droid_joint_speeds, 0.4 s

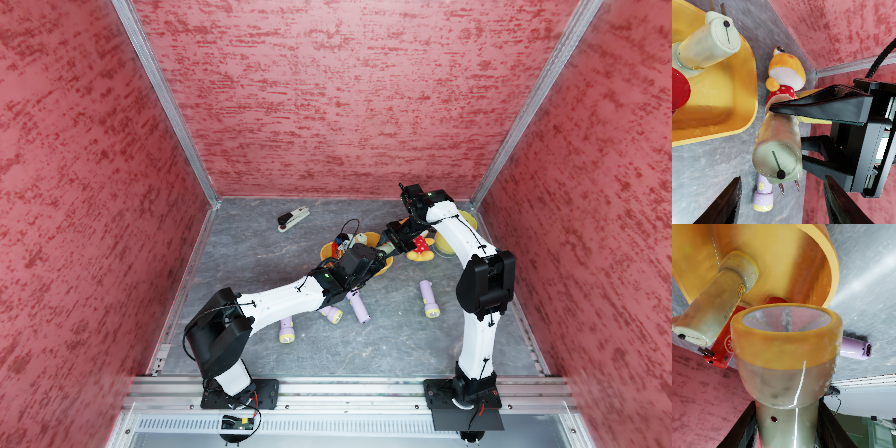R joints 15 118 110 -78 -35 70, 368 -104 166, -10 55 -83, -82 -52 -24, 36. L joints -53 95 65 0 -10 -78, 319 -73 195, 65 -57 -49, 14 -55 82, 54. Camera -114 61 901, 63 -2 -78, 0 -100 2

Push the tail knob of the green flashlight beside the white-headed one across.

[0.01, -0.01, -0.01, 0.00, 0.00, -0.01, 1.00, -0.27, 0.24, 0.23, -0.14, -0.79, -0.46, 0.40]
